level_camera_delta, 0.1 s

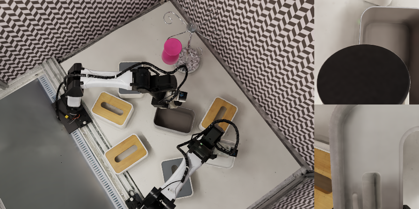R 247 1236 160, 46 87 17, -21 30 -93, 52. L 48 1195 343, 45 89 -10, -21 0 -98, 56. Camera 1380, 0 96 26, 100 0 0

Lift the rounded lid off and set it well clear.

R516525489485501504497 L513515481506499514461
